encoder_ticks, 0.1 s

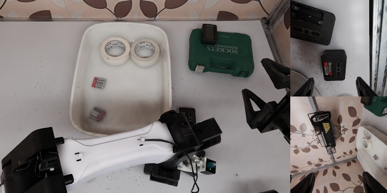R joints 9 30 46 -28 -8 100, 240 -246 338, 94 29 -19, -25 15 -96, 77. L joints -71 121 98 -67 1 34, 134 -82 74, -1 -1 -100, -97 25 1, 72. Camera 0 2 729, 47 -5 -88, -4 -100 4
2155,2387,2573,1732,1957,3189,77,1245,3429,3168,1291,2058,2433,72

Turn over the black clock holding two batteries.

2157,2395,2577,1783,1955,3210,77,1242,3450,3168,1304,2043,2424,73
